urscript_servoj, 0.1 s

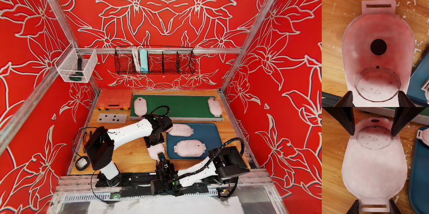R joints 100 104 50 -20 59 70, 87 40 57, 81 30 -50, 35 -93 2, 37. L joints -55 93 71 -67 -5 -75, 177 78 100, 7 4 -100, 35 -94 -1, 58. Camera -150 61 856, 63 -4 -78, -3 -100 2
servoj([1.7453, 1.8171, 0.8790, -0.3496, 1.0228, 1.2153]) # right
rq_move(151) # right
servoj([-0.9517, 1.6268, 1.2328, -1.1704, -0.0787, -1.3037]) # left
rq_move(90) # left

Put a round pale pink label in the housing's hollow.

rq_move(187) # right
servoj([-0.8891, 1.4859, 1.1576, -1.2250, -0.0793, -1.2353]) # left
rq_move(100) # left
